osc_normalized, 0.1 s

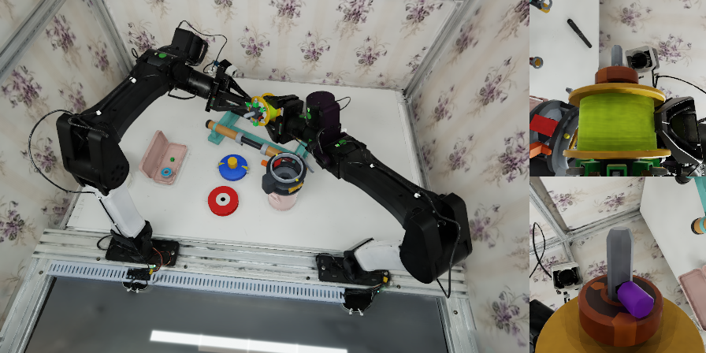R 331 -22 279, 62 74 -25, -39 1 -92, 60. L 335 39 299, -5 -94 -35, 7 -35 93, 21. Camera -188 -47 839, 50 3 -87, 9 -100 2

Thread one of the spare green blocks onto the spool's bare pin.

[0.000, 0.000, 0.000, 0.000, 0.000, 0.000, -0.16, 0.003, 0.001, -0.001, 0.000, 0.000, 0.000, 0.50]
